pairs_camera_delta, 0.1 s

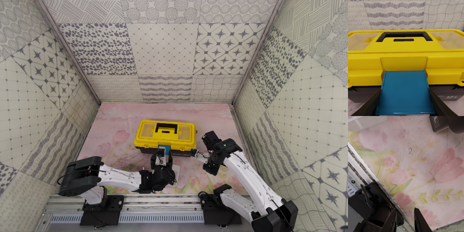R 177 266 723, -7 60 80, 49 -68 55, 25. L -57 202 776, 9 -61 78, 99 9 -5, 63. Camera 882, 0 -64 -77

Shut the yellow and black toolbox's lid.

R: position x=+0 y=+0 z=+0 grip=-1 | L: position x=-1 y=+4 z=+4 rotation rx=+1.4 ry=+0.1 rz=-1.4 grip=-2
